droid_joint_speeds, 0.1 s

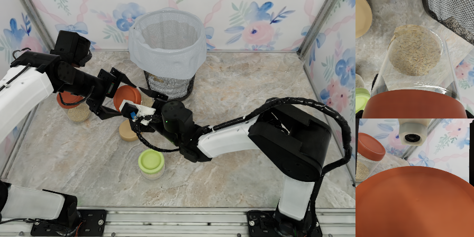R joints 58 108 52 51 12 -40, 308 124 172, 69 72 -9, 59 -48 65, 84. L joints -12 79 71 -54 32 -69, 294 150 204, 26 -61 -75, 66 -46 60, 87. Camera -121 -1 714, 56 0 -83, 1 -100 0

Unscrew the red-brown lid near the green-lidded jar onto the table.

[0.00, 0.00, 0.00, 0.00, 0.00, 0.00, 0.28, 0.00, -0.31, -0.42, 0.50, -0.03, -1.20, 0.25]
